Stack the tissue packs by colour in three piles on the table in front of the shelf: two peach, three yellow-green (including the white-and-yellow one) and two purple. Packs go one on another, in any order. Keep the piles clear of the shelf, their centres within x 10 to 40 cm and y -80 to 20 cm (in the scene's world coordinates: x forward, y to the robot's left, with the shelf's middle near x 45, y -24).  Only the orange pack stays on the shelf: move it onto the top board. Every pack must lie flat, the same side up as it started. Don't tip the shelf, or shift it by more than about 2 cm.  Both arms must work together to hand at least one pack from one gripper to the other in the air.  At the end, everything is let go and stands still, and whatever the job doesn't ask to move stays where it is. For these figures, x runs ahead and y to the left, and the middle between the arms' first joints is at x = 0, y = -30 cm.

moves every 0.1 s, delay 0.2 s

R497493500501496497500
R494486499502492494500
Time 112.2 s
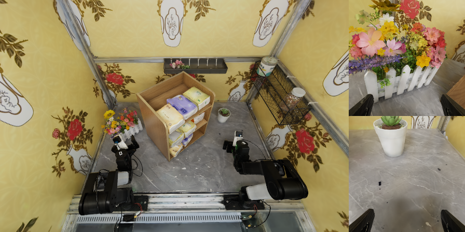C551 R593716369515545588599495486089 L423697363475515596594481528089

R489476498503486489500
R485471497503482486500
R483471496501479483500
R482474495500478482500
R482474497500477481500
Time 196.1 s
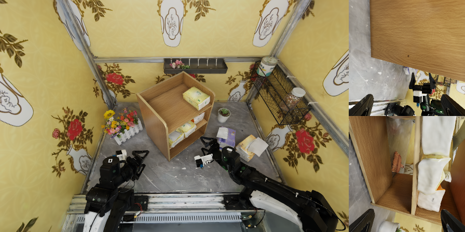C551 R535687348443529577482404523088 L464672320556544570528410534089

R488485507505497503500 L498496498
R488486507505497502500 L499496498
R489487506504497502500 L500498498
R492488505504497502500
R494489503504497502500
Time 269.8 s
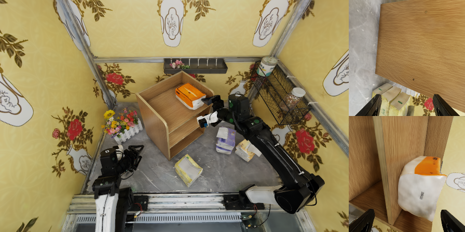C551 R537641372442539572473408529088 L456678332549547574526412539068

R511496483503498504500
R509498486501498503500
R508503488
R508507488497499501500
R508506487497499501500
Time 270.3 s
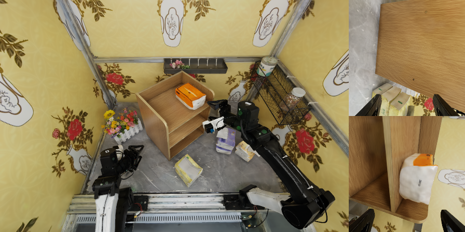C551 R541638367440531574478405522088 L456678332549547574526412539068

R508505487
R509505487498499501500
R508506488
R506508490496499500500
R504508493496499500500
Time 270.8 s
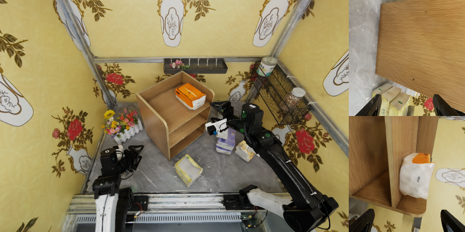C551 R544638364439528574479404519088 L456678332549547574526412539068

R503509494496500500500
R503509495496500500500
R503508494496500499500
R503507494496500499500
R503508495496500499500
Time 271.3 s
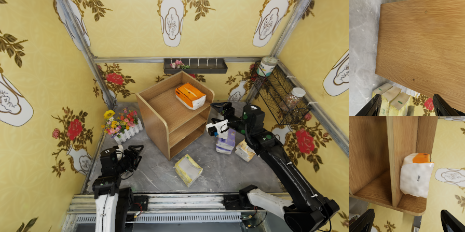C551 R544638364439527574480404519088 L456678332549547574526412539068

R503507496496500500500
R502507498496500500500
R500506499
R499503499
hold
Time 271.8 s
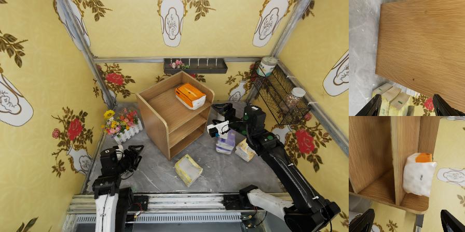C551 R545639362439530573479405522088 L456678332549547574526412539068

hold
hold
hold
hold
hold
